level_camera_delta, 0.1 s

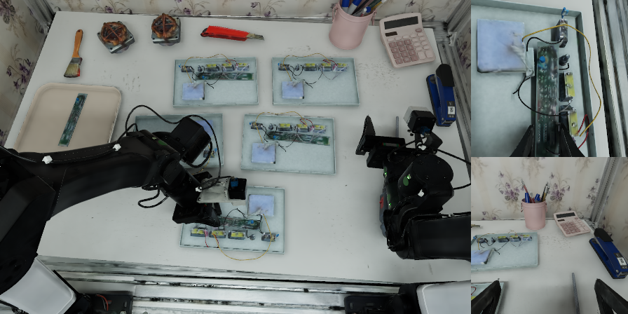R 309 590 345, 12 14 98, 99 -2 -12, 95. L -50 687 181, 49 82 -29, -12 -26 -96, 23. Camera 718, -1 91 42, 100 1 0

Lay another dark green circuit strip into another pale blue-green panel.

R500500500500500500501 L495506497499498504490
